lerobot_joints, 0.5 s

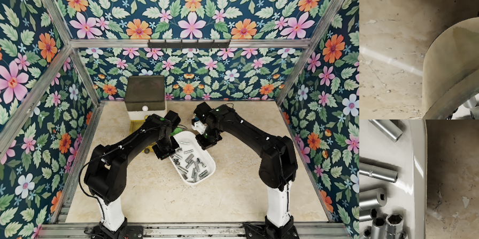R joints 35 116 104 -72 -6 5, 331 -55 125, 1 15 -99, 51 -85 -12, 6. L joints -31 104 85 -67 7 -60, 292 104 112, -1 -13 -99, 49 -87 11, 6. Camera -115 62 884, 63 -1 -78, -1 -100 0
{"right_j1.pos": 35.1, "right_j2.pos": 115.6, "right_j3.pos": 103.7, "right_j4.pos": -71.5, "right_j5.pos": -5.8, "right_j6.pos": 4.9, "right_grip.pos": 7, "left_j1.pos": -31.3, "left_j2.pos": 104.3, "left_j3.pos": 85.1, "left_j4.pos": -66.9, "left_j5.pos": 7.1, "left_j6.pos": -60.5, "left_grip.pos": 6}

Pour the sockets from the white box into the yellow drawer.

{"right_j1.pos": 43.5, "right_j2.pos": 119.6, "right_j3.pos": 119.5, "right_j4.pos": -63.1, "right_j5.pos": 4.5, "right_j6.pos": 22.7, "right_grip.pos": 0, "left_j1.pos": -19.0, "left_j2.pos": 100.0, "left_j3.pos": 96.5, "left_j4.pos": -71.0, "left_j5.pos": -3.2, "left_j6.pos": -33.3, "left_grip.pos": 0}
